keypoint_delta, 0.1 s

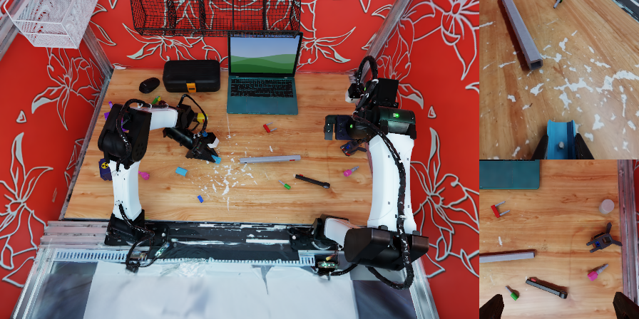R 308 619 418, 1 86 51, 100 0 -2, 96. L -93 844 442, 76 56 -34, -37 -6 -93, 24. Camera 869, 1 89 46, 100 -1 0

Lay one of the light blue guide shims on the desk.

R500500500 L499504501512489508509484499
